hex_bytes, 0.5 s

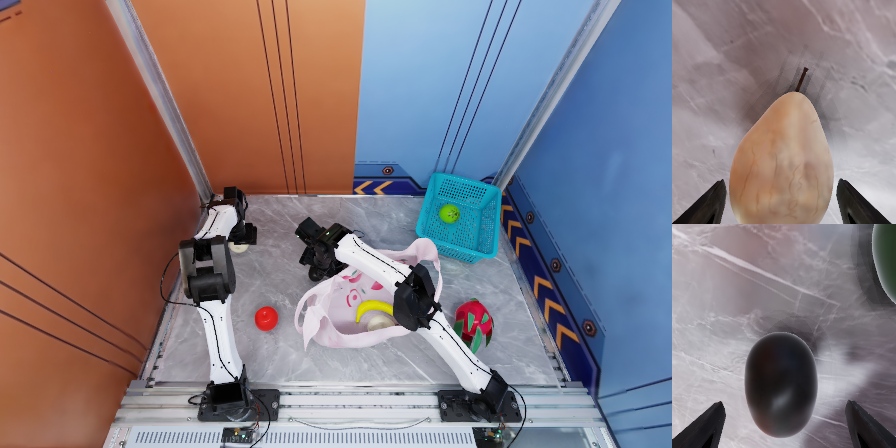R -46 849 504, -15 96 24, 90 23 -38, 87. L -331 858 609, -17 97 20, 98 14 15, 80. Camera 905, 1 78 63, 100 -1 0

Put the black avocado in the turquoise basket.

7F67E88DB80C8087F01987AF8825FD7D780D886259
